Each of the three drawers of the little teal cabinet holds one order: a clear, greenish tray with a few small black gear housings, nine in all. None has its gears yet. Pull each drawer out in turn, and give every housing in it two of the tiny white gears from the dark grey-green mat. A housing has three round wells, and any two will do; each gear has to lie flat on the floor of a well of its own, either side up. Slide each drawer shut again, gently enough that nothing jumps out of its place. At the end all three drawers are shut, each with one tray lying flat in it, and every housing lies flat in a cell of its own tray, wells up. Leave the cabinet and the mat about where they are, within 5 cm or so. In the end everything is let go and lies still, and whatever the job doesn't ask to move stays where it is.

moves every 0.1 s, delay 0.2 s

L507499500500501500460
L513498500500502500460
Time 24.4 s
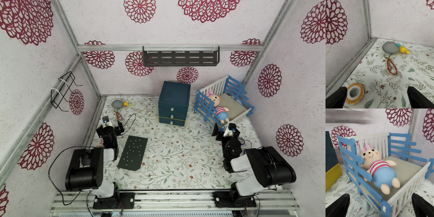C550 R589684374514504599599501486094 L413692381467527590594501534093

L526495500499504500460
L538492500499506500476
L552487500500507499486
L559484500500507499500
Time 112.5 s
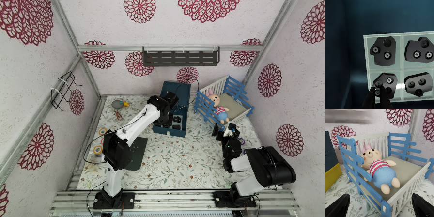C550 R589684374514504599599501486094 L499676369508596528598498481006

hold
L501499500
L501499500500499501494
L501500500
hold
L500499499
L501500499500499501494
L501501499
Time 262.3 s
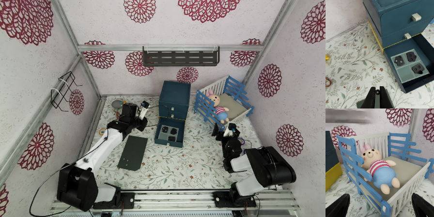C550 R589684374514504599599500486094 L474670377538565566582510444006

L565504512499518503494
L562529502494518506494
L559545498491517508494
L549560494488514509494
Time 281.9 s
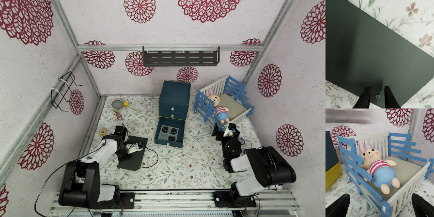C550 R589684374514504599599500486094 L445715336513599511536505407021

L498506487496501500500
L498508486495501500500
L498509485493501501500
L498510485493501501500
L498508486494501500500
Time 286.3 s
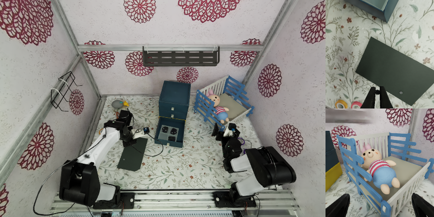C550 R589684374514504599599500486094 L457692354518595526528520406006

L551452540509503493494
L556457535508503493494
L559461531507503493494
L562473524504503494494
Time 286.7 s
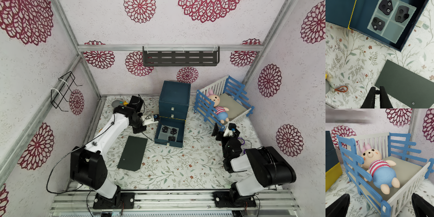C550 R589684374514504599599500486094 L472679367524592531522526406006

L563484519502503495494
L564506511497503497494
L564522505494503500494
L557541497491503503494
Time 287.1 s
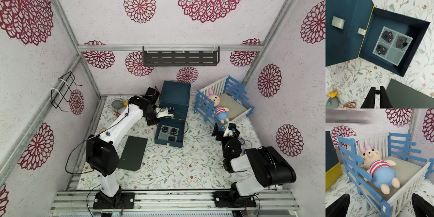C550 R589684374514504599599500486094 L492673374529591529516525405006

L552552493490502505494
L537555493491501506494
L527553497492500506494
L516543503495498505494
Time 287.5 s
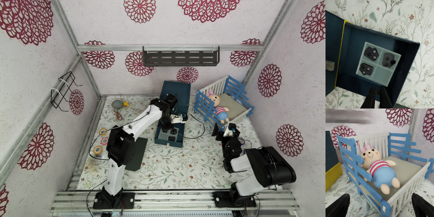C550 R589684374514504599599500486094 L509691370524596512508510401006

L510536507497498504494
L507524509499498502494
L507516509501498500494
L508506510503498498494
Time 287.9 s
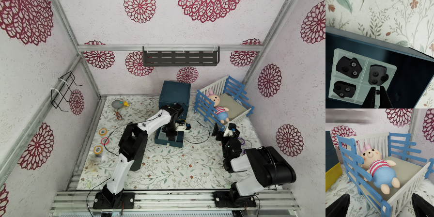C550 R589684374514504599599500486094 L512709366514599499507498400006

L509499510504498498494
L509498511505499497494
L509498511505499497494
L509498510505499497494
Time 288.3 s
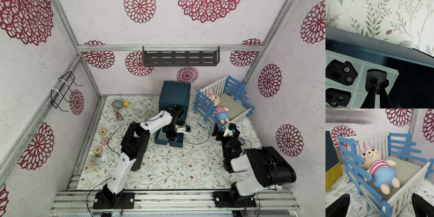C550 R589684374514504599599500486094 L512713366512599497508496400006

L509499510505499497494
L509499509504499498494
L509499509504499498494
L509500509504499498494
L510499509504499497494
L510500509504500498494
L509502508504500498494
L508503507503500498494
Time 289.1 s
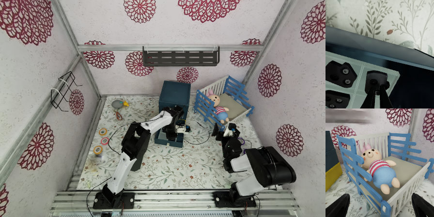C550 R589684374514504599599500486094 L512714366512599497508496400006

L507502506503500498494
L506502505503500498494
L506501505503500499494
L506501505
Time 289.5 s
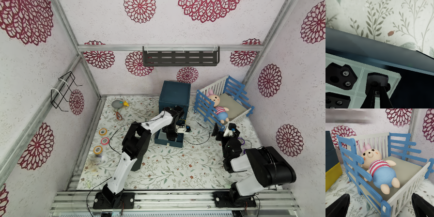C550 R589684374514504599599500486094 L512714367511599497508496400006

L506501505
L506501505503499498494
L506500505503499498494
L504499504
L502499502
hold
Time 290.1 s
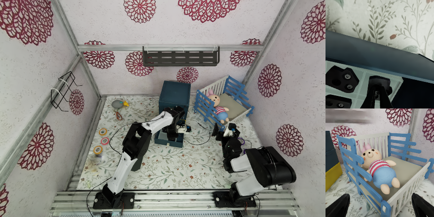C550 R589684374514504599599500486094 L513715367512599499508498400006

hold
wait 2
L499499499499500500514
L500500500499500500508
L500499500499500500506
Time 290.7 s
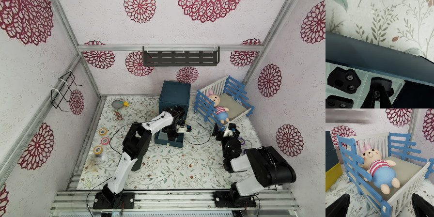C550 R589684374514504599599500486094 L514715368513599500508499400007

hold
L501493502501500499500
L502487503502500498500
L503472504505500495500
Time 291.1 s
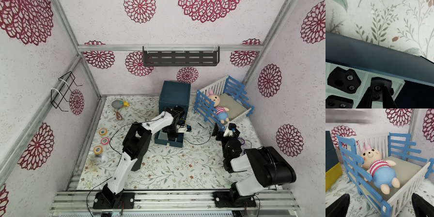C550 R589684374514504599599500486094 L514715368513599500508499400014

L504458506508500493500
L499441507511500490500
L494430507513500488500
L476435504511499489507
L462447503508499490507
L446467500505498492500
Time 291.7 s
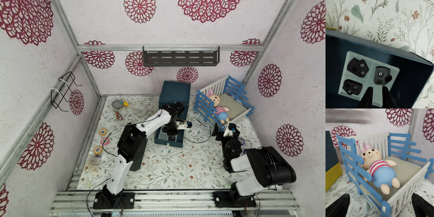C550 R589684374514504599599500486094 L514701369520598508509506401016

L439479497504498493500
L440490489503500493500
L445494486504501493500
L450500482504502493500
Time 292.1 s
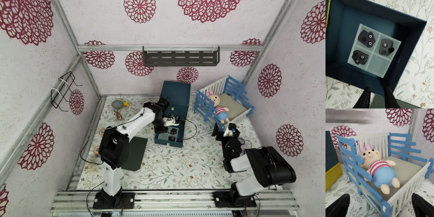C550 R589684374514504599599500486094 L495693367523596512516508402021

L452506480503502493500
L455511476503502493500
L456515473502501493500
L458516469503501493500
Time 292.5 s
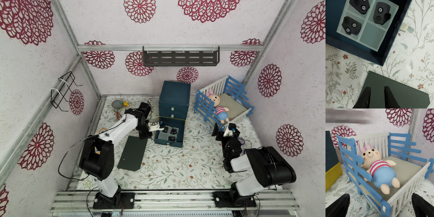C550 R589684374514504599599500486094 L475696359526596511520506402021

L460516468505501493500
L461513469508501493500
L462510472511501493500
L463504481514501495500
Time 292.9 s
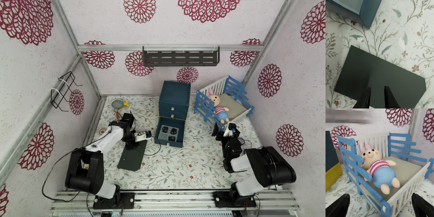C550 R589684374514504599599500486094 L458704346528595510525503403021

L464499489516501498500
L469499495513502500500
L473502496510503502500
L485507496504504501500
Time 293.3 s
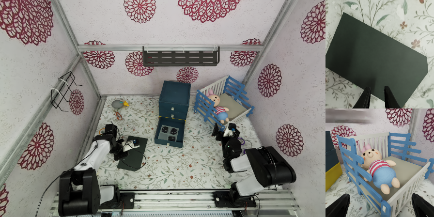C550 R589684374514504599599500486094 L444707338529593521531511406021

L494509495500504500500
L501513494496504499500
L502518492492503498500
L503518491492503497500
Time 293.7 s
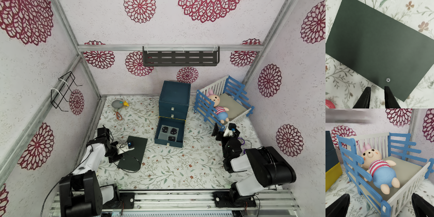C550 R589684374514504599599500486094 L438709337527593523531514406021

L502514492494502497500
L502508495497502498500
L502504497
L502503498
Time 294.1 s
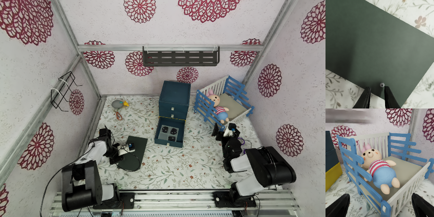C550 R589684374514504599599500486094 L438715335529595514530505405021

L502502497499501498500
L502503497
L502503496
L502502497
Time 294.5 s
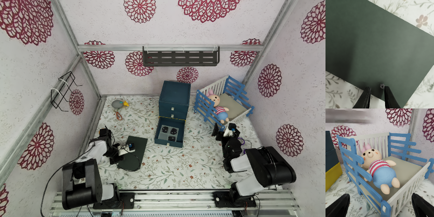C550 R589684374514504599599500486094 L438716335529595513530504405021

L501502497499501498500
L501502497
L501503496
L502503496498501498500
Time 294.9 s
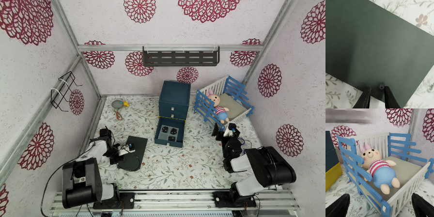C550 R589684374514504599599500486094 L438716335530595512530503405021

L502505495497501498500
L502505495497501498500
L502504495498501498500
L502502497
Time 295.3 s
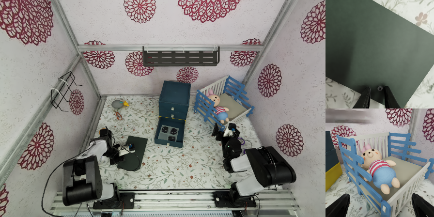C550 R589684374514504599599500486094 L438717334530595510530501405021

L502501497
L502501497
L502501497
L502501497
L502501497
L501500498
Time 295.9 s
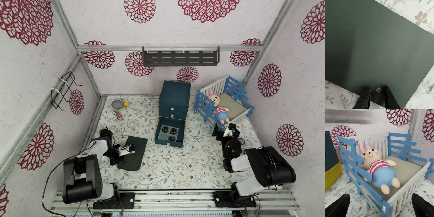C550 R589684374514504599599500486094 L438718333530595509530499405021

hold
hold
hold
hold
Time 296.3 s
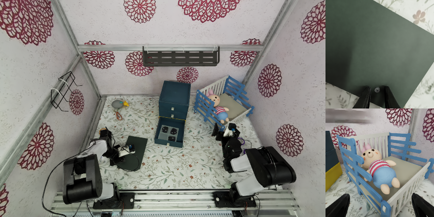C550 R589684374514504599599500486094 L438718333531595509529499404021

hold
hold
L500500499499500500479
L499500499499500500479
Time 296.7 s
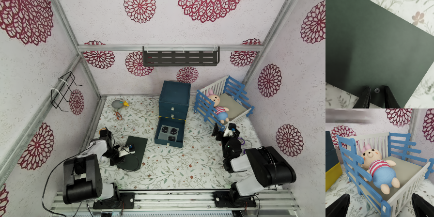C550 R589684374514504599599500486094 L439718333532594509529499404021

L499500499499500500493
L499500500499500500494
L499496501502500501494
L499492503504500501494
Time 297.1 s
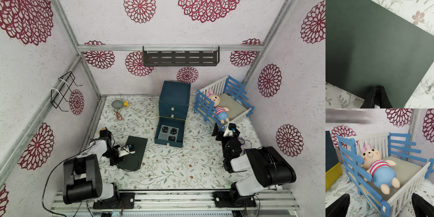C550 R589684374514504599599500486094 L438718333532594509529499404006

L498484508509500502494
L497477511513500503494
L498474514515500503494
L499473514514500502494
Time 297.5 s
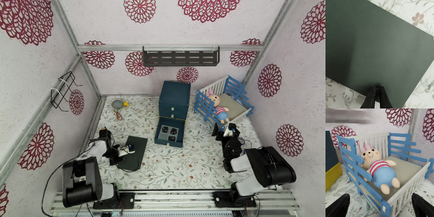C550 R589684374514504599599500486094 L438716334531594513529504404006

L504472522512501501494
L508468531510503500494
L516459547511504500494
L524454556510505499494
